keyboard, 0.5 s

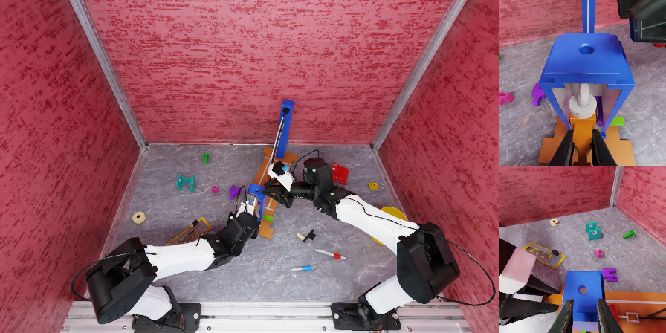R 65 678 465, -87 39 31, 34 0 94, 21. L 10 759 423, 29 44 85, 94 2 -33, 15. Camera 893, 1 77 64, 100 -1 0

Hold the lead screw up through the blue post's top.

R> x1 L> d4 f2 w11 i6 l2 x15
